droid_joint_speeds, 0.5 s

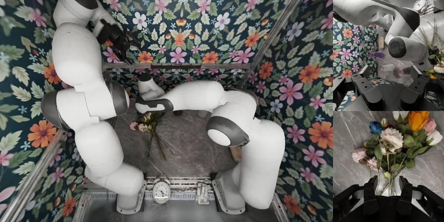R joints 56 27 -6 -98 6 129 -21, 436 221 201, 2 7 -100, 39 -92 -6, 46. L joints -19 13 40 -67 -50 50 142, 492 240 604, -31 -64 -70, 0 74 -68, 85. Camera -91 84 916, 61 0 -79, 0 -100 0

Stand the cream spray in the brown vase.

[0.00, 0.05, 0.02, 0.08, -0.02, -0.06, -0.07, 0.46, 0.00, 0.00, 0.00, 0.00, 0.00, 0.00, 0.00, 0.00]
